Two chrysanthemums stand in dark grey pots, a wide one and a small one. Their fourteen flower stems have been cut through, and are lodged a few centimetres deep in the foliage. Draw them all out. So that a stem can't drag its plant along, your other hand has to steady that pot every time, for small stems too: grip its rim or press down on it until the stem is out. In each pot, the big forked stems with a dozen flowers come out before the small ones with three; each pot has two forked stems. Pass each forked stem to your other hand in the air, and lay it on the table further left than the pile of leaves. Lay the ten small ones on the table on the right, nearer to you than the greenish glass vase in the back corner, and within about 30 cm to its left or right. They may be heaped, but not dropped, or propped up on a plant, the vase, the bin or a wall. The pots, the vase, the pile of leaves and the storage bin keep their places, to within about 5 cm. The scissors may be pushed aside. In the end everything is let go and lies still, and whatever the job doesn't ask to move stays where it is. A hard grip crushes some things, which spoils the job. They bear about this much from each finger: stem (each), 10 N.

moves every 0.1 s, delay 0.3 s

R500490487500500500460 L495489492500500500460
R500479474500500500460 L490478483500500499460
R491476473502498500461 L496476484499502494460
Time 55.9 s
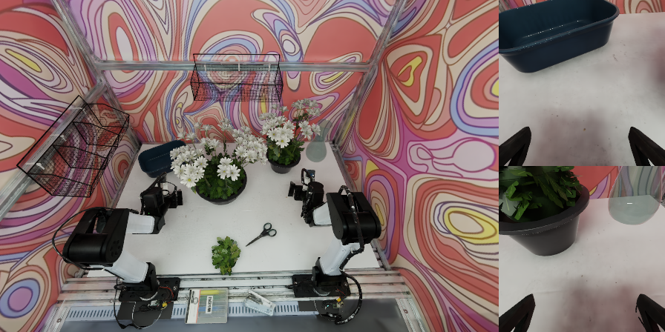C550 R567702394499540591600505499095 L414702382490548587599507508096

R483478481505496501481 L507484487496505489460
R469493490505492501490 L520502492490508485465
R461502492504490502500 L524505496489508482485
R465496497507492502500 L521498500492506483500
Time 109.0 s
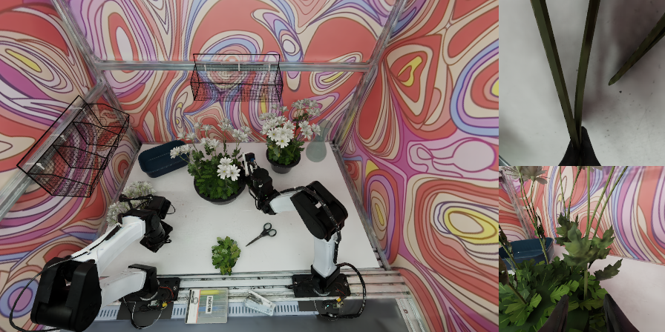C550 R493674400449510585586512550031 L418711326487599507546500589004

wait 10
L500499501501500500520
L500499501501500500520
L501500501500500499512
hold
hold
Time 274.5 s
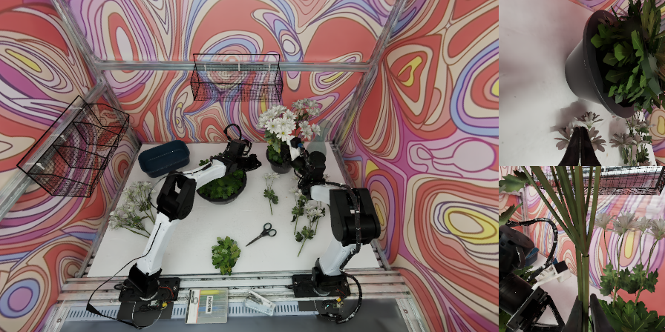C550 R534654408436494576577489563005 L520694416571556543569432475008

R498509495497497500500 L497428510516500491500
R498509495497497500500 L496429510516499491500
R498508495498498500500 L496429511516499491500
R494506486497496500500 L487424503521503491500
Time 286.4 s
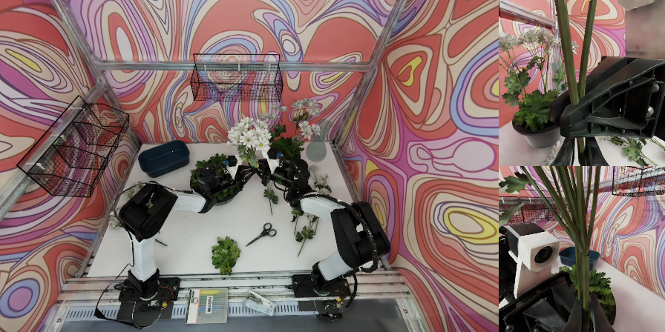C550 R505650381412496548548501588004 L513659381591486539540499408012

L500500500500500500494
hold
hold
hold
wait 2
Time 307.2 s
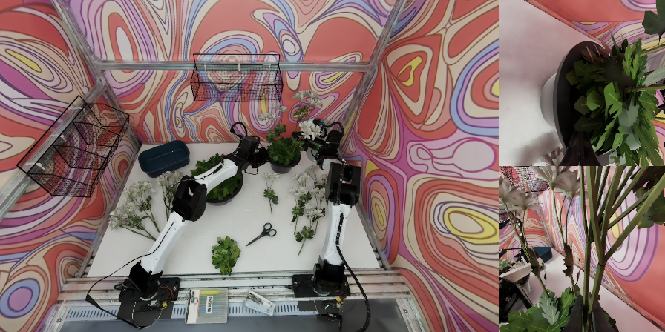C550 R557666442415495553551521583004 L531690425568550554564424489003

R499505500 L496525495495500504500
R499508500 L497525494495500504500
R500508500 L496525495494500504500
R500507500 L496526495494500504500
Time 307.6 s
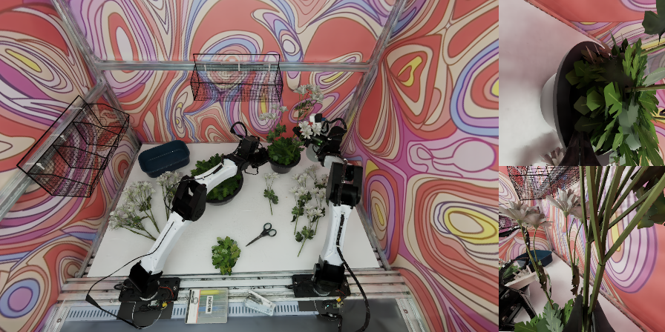C550 R557659442415494553551516584004 L531690425568550554564424489003

R500507500 L496525495495500504500
R500506501 L497525494495500504500
R500506501 L497525494495500504500
R500506501 L496526495494500504500
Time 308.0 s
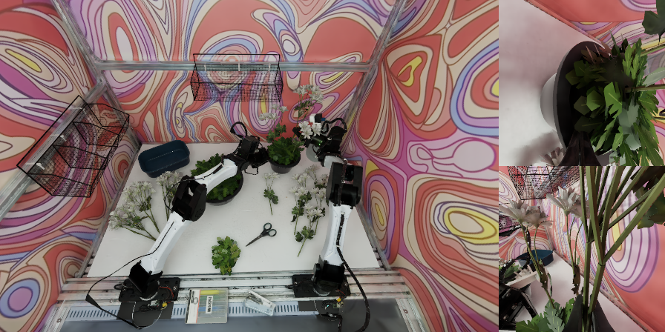C550 R557659441415494552551517585004 L531690425568550554564424489003

R500506501 L495526495494500504500
R500506501 L496525495494500504500
R500506501 L497525494495500504500
R501506501 L497525494495500504500
R501506501 L496525495495500504500
R500505501 L496526495494500504500
R500505501 L496526495494500504500
R500505501 L496525495494500504500
R501504500 L496525495495500504500
R500502500 L497525494495500504500
L497525494495500504500
L496526495494500504500
L495526495494500504500
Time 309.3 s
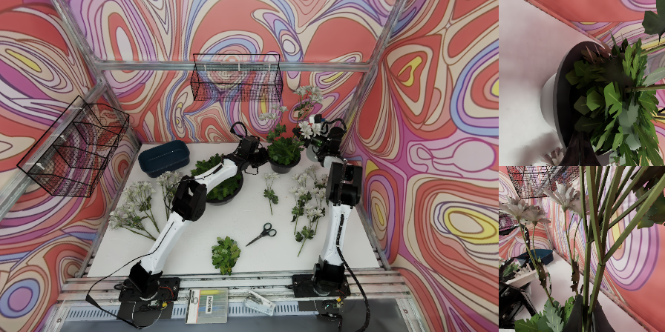C550 R557661442415494552551518584004 L531690425568550554564424489003

R513499493498508502500 L497512497497500502500
R525498487496516503500 L499498499500500500500
R536491481496522504500 L493488495502502500500
R543468480502526503500 L485478490504505500500
R547469480503527503500 L480469487509509500500
R545467480504528502500 L477460489513512500500
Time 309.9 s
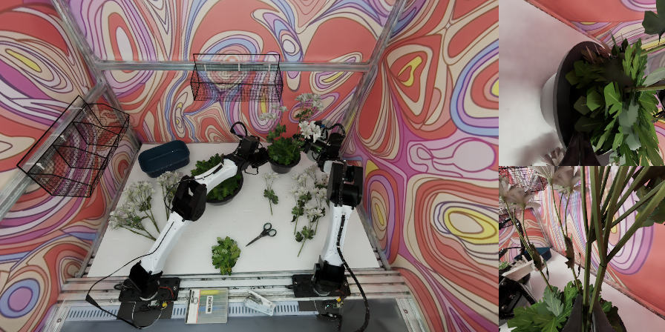C550 R559668439419497559556527579004 L531690425568549554564424489003

R541465478506527502500 L478453493517514498519
R539462476507526502500 L483431498524515493519
R528462484509519500500 L494413503526512489511
R517464492509512499500 L504404507526508487500
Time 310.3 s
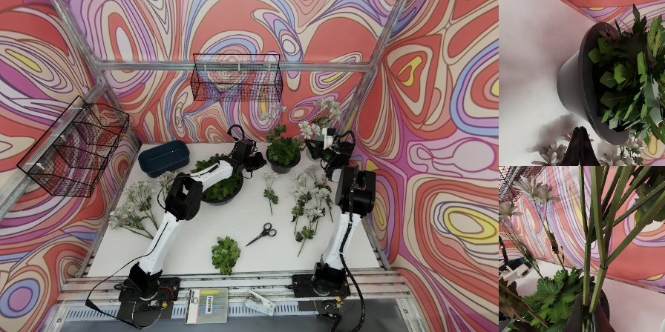C550 R573669431437501578573534559004 L525696420569556547568428486007

R508467498509506499500 L503409512523504488500
R504472498508503499500 L501413513521501488500
R502472497508502499500 L500418513520500489500
R500472497508501499500 L501423512518500489500
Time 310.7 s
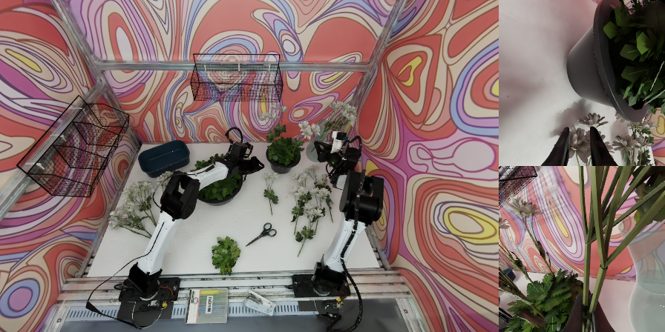C550 R582666427452500588582535545004 L522698416573555541567429477022

R501474496507502499500 L501429510517501490500
R511479484505507499500 L499438503518504491500
R520488474502513499500 L495452497519507492500
R521495473500513500500 L494466495516508494500
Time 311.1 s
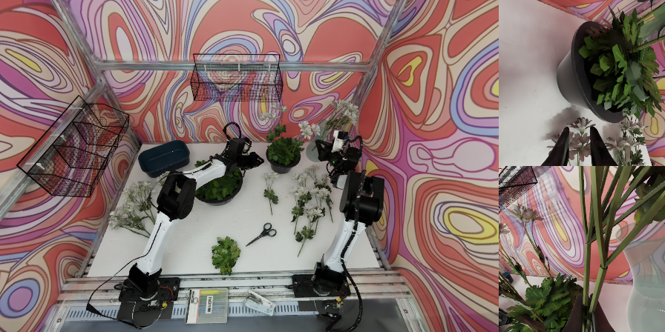C550 R582663427454497589583534544004 L521688419575549545564429471022

R517493471502510496500 L492470492518509494500
R509493469504506492500 L492466490522510494500
R495495464505500489500 L493463486523510493500
R486493462506495486500 L495458487524510492500
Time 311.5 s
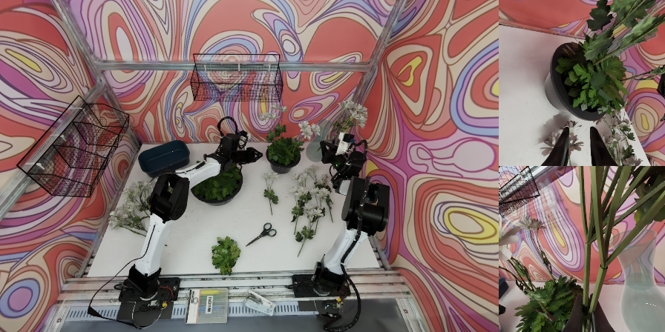C550 R587658418464495593588532536004 L518679418579539546559431458022

R481492465507492486500 L497458489523508492500
R474491468507489487500 L497462488523508493500
R469491470506487489500 L496465487523508493500
R469493473505487491500 L496468487521507493500
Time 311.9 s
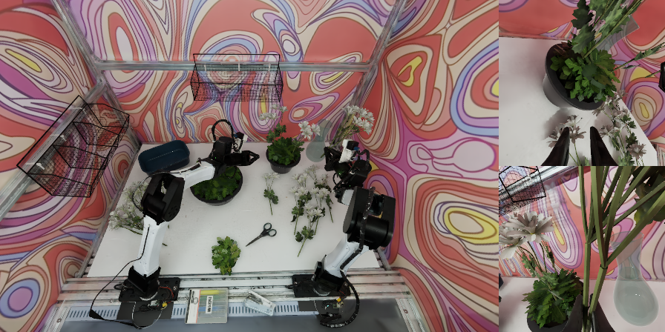C550 R586657407465495593590524535004 L515677414584532544554436445022

R464494478504486492500 L496468487521507493500
R458496483503486494500 L496467486522507493500
R456499487501486495500 L496468485522506493500
R455501491500488496500 L496469484522506493500
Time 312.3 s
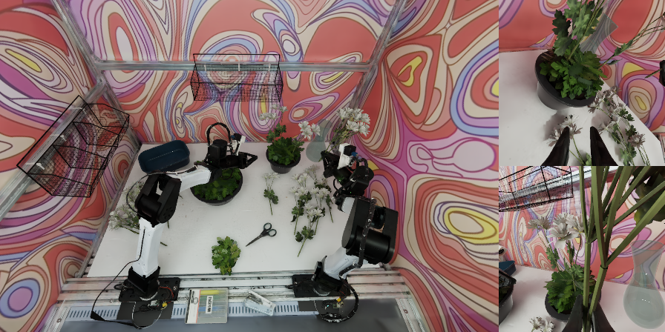C550 R578652396454492589588511546004 L512673409588523542547444432022

R456503495498489497500 L496469483522506493500
R458506498497491497500 L496470484521506493500
R459509501496492498500 L495471483522506493500
R460510503495494498500 L495471482522506493500
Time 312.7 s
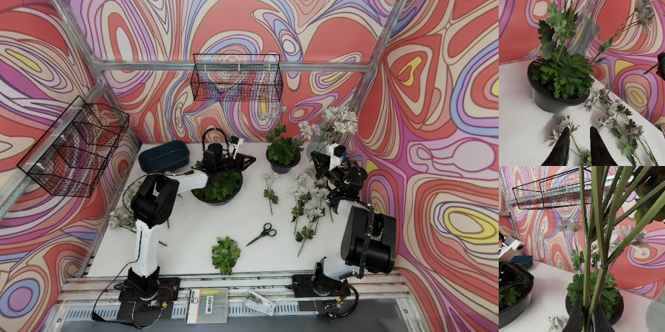C550 R565648393443490582582505557004 L511672405590515540542452423022

R463509504496495498500 L495472481521506493500
R462507505496495498500 L495472480522506493500
R462505505497495497500 L494473479522506493500
R463503506498496497500 L494474480521506494500
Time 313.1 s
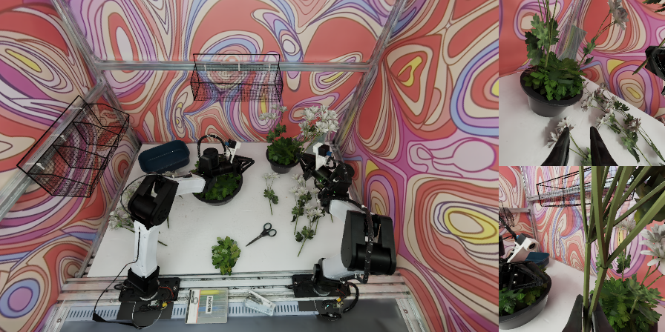C550 R550649391434492575575503566004 L509670401593507537537462415022

R462502507498496497500 L494474480521506494500
R461503508498496497500 L494474479522506494500
R462505509497496497500 L494476479521505494500
R463509510497496497500 L497478481519504494506
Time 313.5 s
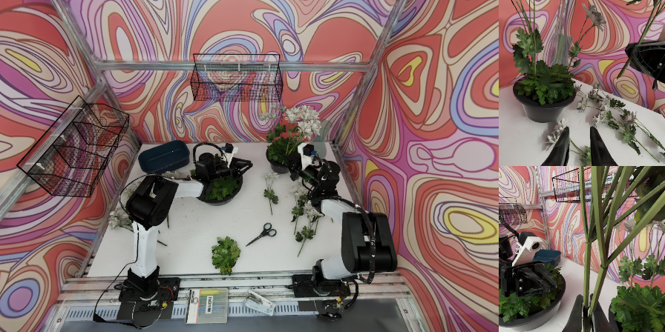C550 R537649390429494570570503571004 L507668395595499532531474409022

R466512510496497497500 L499478484517504495506
R469512509496497497500 L500479487515503495500
R473510509496498497500 L501482488512503496500
R483508509497499498500 L501486490509502497500
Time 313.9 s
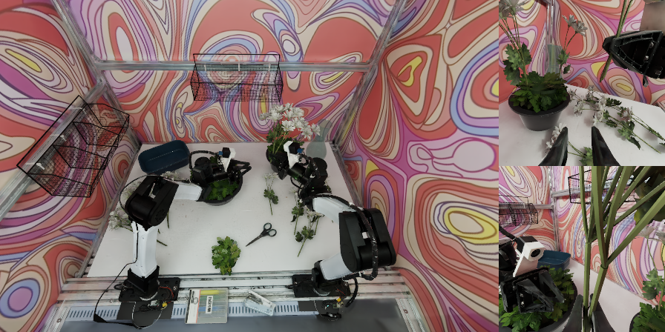C550 R524648390424494565565500576004 L506666390596492527526487404026

R491509509497500498500 L507488493506501497500
R496510508497500498500 L511488496505501497500
R496509507497500498500 L513488498504501498500
R496509507497500498500 L515488499504501498500
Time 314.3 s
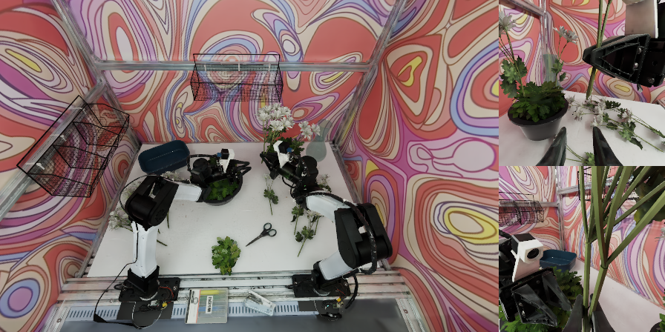C550 R516648390422495563563500578004 L506664389596488524524495403027

R496509507497500498500 L516489500503500498500
R496508505 L515493501
R497505503 L515496503
R499501501 L514497504
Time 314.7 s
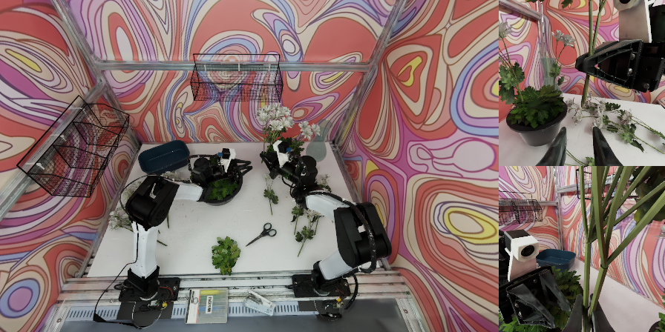C550 R516649391423496563563501577004 L507662388597487523522497403027

L511498504
L509501504
L507503503
L507503503
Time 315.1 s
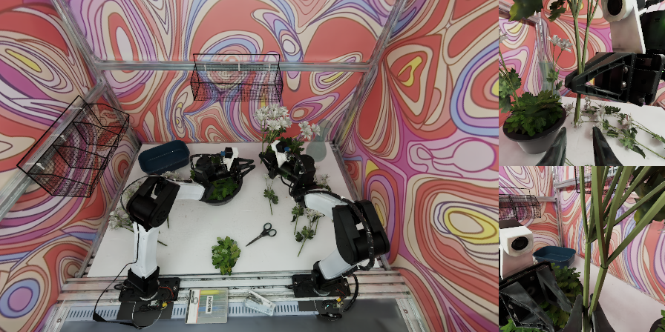C550 R515651392423498563563501577004 L510660388597486522522499402027

L507502503
L507502503
L506502502
L504501501
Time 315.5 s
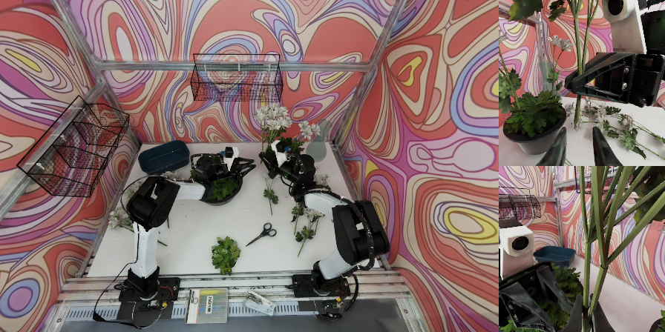C550 R515651392423498563563501577004 L510660388596486522522499403027

hold
hold
hold
hold
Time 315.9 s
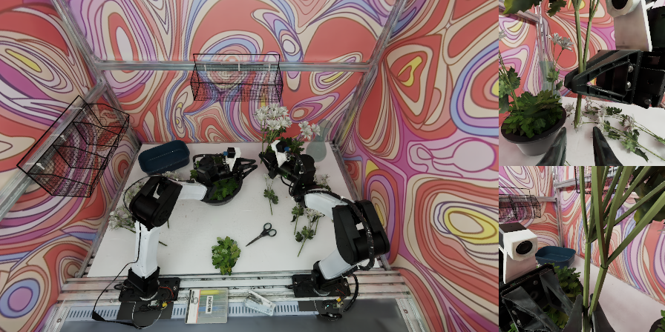C550 R515651392423498563563501577004 L512661389596486523523498403027

hold
L504501501503500500500
L507502503506500501500
L512502503506500501500
L513500503505500501500
L514499503503499501500
